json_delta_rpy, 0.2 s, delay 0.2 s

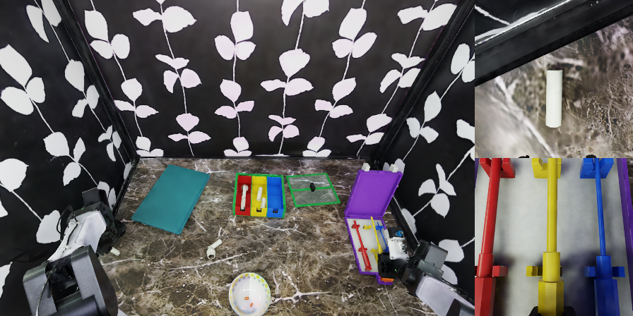R 257 -408 37, 63 -5 -77, -6 -100 1, 14. L 276 490 89, 13 30 -95, 91 -41 0, 36. Camera -60 57 836, 70 2 -72, 2 -100 -1

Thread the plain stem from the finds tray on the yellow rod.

{"right": {"position": {"x": -0.1, "y": -0.8, "z": -2.1}, "rotation": {"roll": 0.1, "pitch": 3.2, "yaw": -0.4}, "grip": 0.00}, "left": {"grip": 0.39}}
